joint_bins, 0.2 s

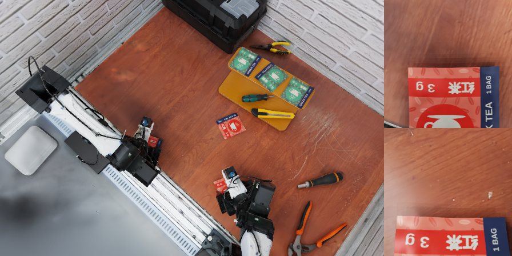R joints 23 59 19 -26 -24 -39, 165 -163 32, 19 52 -83, 92 -39 -4, 77. L joints -86 79 39 -59 -24 -109, 79 151 45, 40 17 -90, 37 -93 -2, 88. Camera 32 -116 957, 22 20 -96, 66 -75 0

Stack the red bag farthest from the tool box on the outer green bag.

129 130 127 127 130 129 205 128 128 128 128 128 128 255
